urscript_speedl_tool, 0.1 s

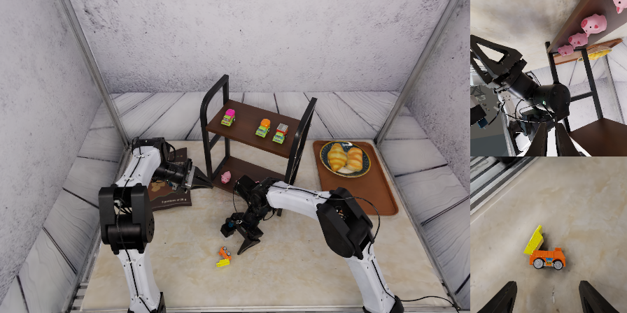R -5 846 383, -53 73 -44, -63 1 78, 63. L -87 701 517, 89 46 -1, 12 -21 97, 7. Camera 893, 0 74 67, 100 0 0

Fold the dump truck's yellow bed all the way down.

speedl(in_tool([0.008, -0.017, 0.073, 0.05, 0.00, 0.01]), a=5) # right
rq_move(68) # right
speedl(in_tool([0.000, 0.000, 0.000, 0.00, 0.00, 0.00]), a=5) # left
rq_move(239) # left
